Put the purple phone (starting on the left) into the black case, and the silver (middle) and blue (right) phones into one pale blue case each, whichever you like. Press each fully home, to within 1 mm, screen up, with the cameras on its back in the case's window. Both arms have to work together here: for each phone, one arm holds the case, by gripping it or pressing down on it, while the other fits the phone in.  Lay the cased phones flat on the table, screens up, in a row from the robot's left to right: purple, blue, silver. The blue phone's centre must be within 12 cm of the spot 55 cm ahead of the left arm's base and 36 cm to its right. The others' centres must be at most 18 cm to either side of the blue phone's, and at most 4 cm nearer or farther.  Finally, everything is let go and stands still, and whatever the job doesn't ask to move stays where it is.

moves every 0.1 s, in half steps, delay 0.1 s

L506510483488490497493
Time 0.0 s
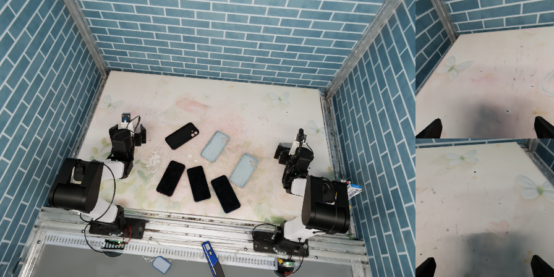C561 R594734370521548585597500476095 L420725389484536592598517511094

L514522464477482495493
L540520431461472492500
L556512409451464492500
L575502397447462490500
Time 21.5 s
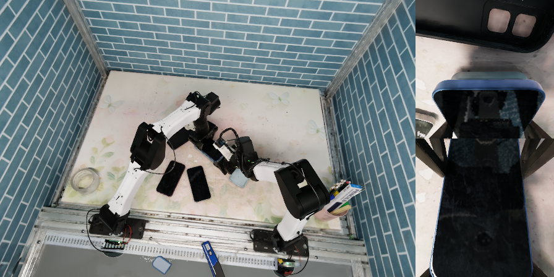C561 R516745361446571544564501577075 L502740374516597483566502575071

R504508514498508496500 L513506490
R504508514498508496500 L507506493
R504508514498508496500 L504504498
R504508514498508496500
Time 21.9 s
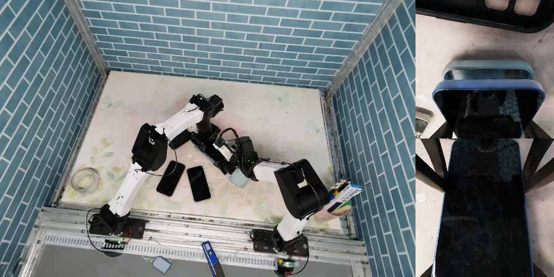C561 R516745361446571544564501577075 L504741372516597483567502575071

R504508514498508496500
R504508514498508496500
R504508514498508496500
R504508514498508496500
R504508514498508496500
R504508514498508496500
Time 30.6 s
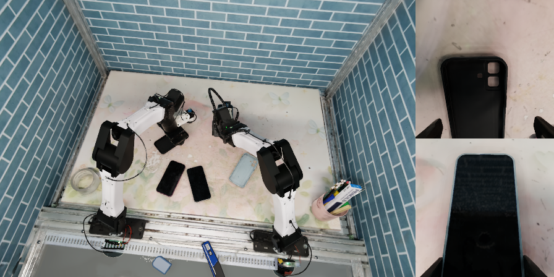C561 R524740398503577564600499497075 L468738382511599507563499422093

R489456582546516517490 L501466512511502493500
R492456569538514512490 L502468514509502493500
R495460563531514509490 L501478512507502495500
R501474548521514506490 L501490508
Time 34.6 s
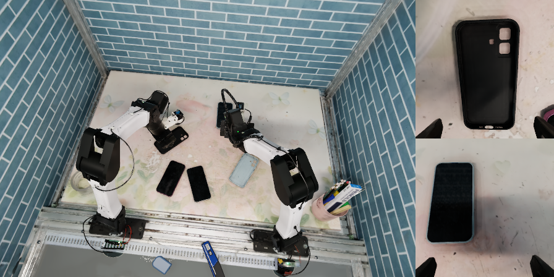C561 R535731393508572569599499489093 L457735378514598511562500422093

R502506498
R502506498
R500506498
R500506496
R500506498
R502506498
R502506498
R500506496 L498518496
R500506498 L497534494
R500506498 L498544496
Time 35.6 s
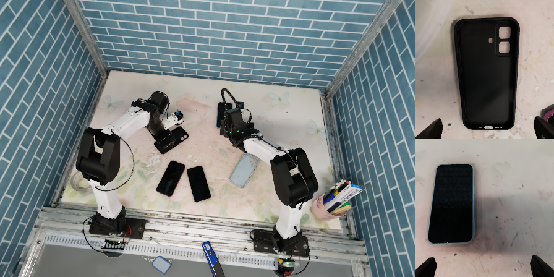C561 R535731393508572569599499489093 L457736377514598510562499422093

R500506498 L501542506
R500504498 L506538513
R500504498 L506538515
R500504498 L505540511
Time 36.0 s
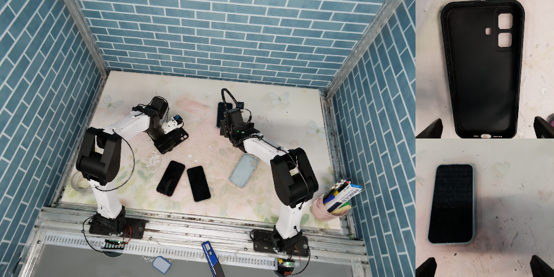C561 R535731393508572569599499489093 L456741376514598511562500422093

R500504498 L503542510
R500504498 L503536506
R500504498 L503528506
R500504498 L503520506
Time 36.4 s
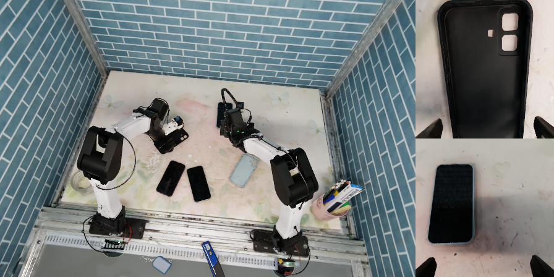C561 R535731393508572569599499489093 L457744377515598512562500422093

R500504498 L502520504
R500504498 L500520502
L500518502
L500510502
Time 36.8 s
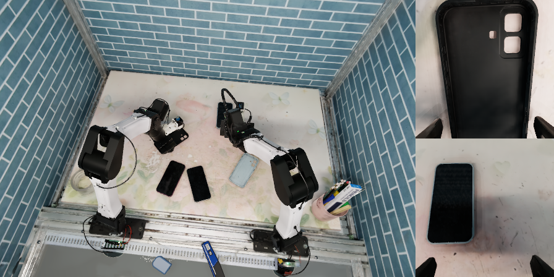C561 R535731393508572569599499489093 L457746377514598512562500422093

hold
hold
hold
L500500502500498500469
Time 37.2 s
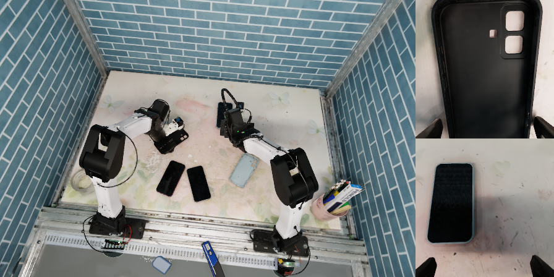C561 R535731393508572568599499489093 L457747377514598511562500422093

L500500502500498500469
L500500500500498500483
L500500500500500500489
L500500500500500500489
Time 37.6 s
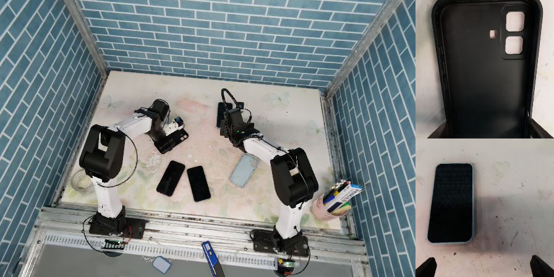C561 R535731393508572568599499489093 L457747377514598511562500422074

L500500500500500500489
L497480488494500501490
L494462479490500503490
L491428477488500503490
L494396479492500503490
L501396492500484502490
L506406499506466501490
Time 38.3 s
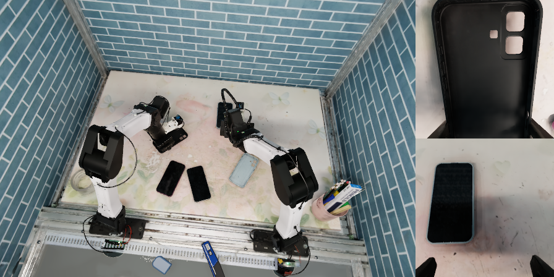C561 R535731393508572568599499489093 L456740376513599507563497422074

L507438505511444505490
L506462513513430507490
L510472513513424505490
L510472517514422502490
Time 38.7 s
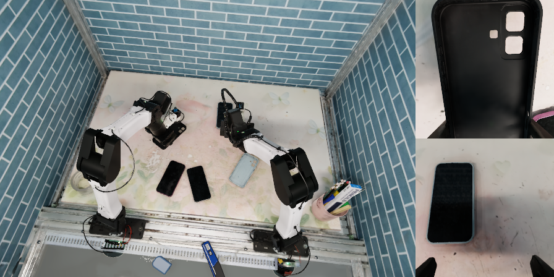C561 R535731393508573568599499489093 L458734377509599511579500439074

L508474517514420500490
L508476515514420500490
L510478513514420502490
L510482513512422503490
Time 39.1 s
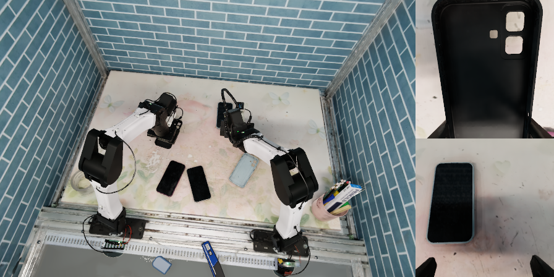C561 R535731393508573568599499489093 L459734377502599515596502471074

L507486509509422505490
L502496502505422507490
L499500494503420510490
L499498490503422510490
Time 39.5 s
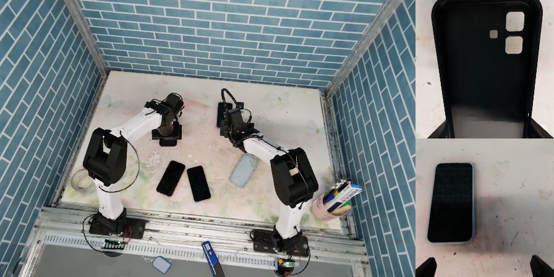C561 R535731393508573568599499489093 L462734378496598517600503507074

L499494494505422509490
L500490496507422509490
L498490496507422509490
L497490494505422509490
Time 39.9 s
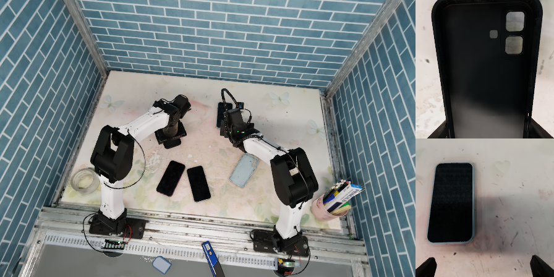C561 R535731393508573568599499489093 L464735378488598515591504542074

L514502502507444505490
L531514511508466503490
L532530514510486501490
L529538523514496496490
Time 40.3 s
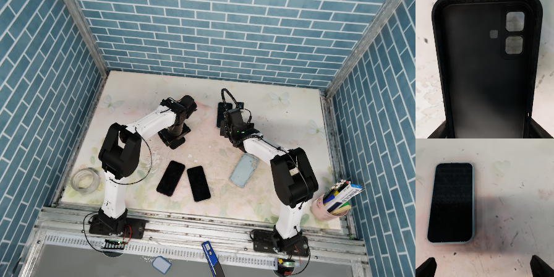C561 R535731393508573568599499489093 L468738379485598513577503563074

L514538520512500499490
L503542510508500501490
L494536499500502504490
L489528489496502504490
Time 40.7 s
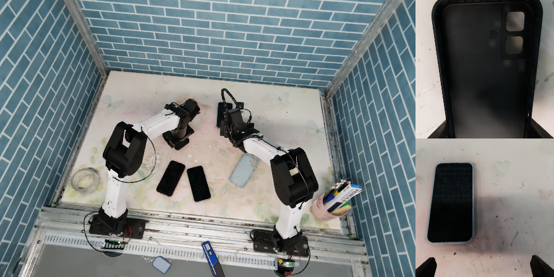C561 R535731393508573568599499489093 L470744381488598517577499564074

L488514487494502505490
L490506485494504505490
L490504485494504505490
L490504485494504505490
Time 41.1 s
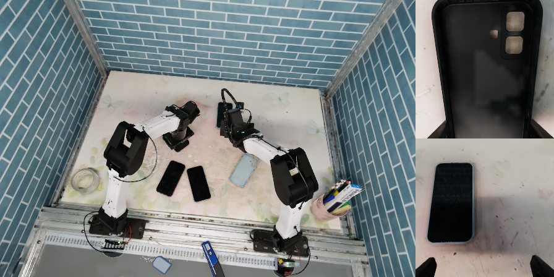C561 R535731393508573568599499489093 L470747381488598516577499564074

L490504485494502505490
L490504485494502505490
L490504485494502505490
L490504485494502505490
L490504485494502505490
L490504487494502505490
L490502487494502505490
L491502489
L491502489
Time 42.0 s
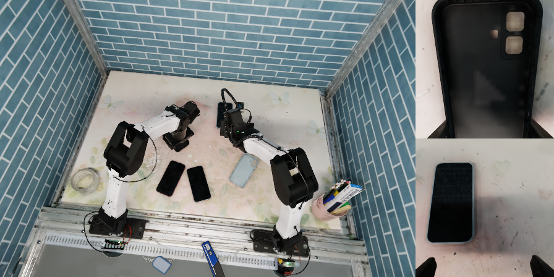C561 R535731393508573568599499489093 L470747381488598516578499563074

L491502489
L491502491
L493502491
L493502493
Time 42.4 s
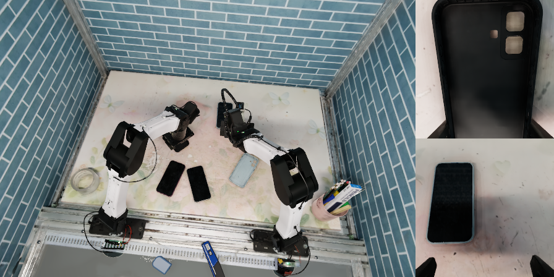C561 R535731393508573568599499489093 L470747380488598515578500562074

hold
hold
L498500498500498500520
L498500498500498500520
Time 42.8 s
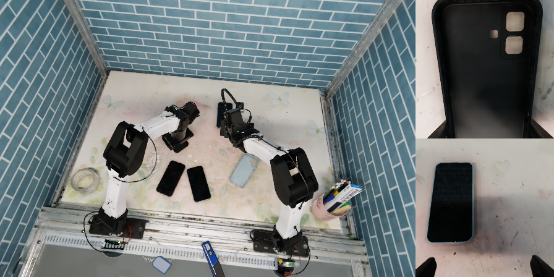C561 R535731393508573568599499489093 L469747379487598514578501562076

L500502500500498500515
L511504509
L511504511
L511504511
L511504511
L511504511
L511504511
L511504511
L506484501500500498500
L499464492496500500500
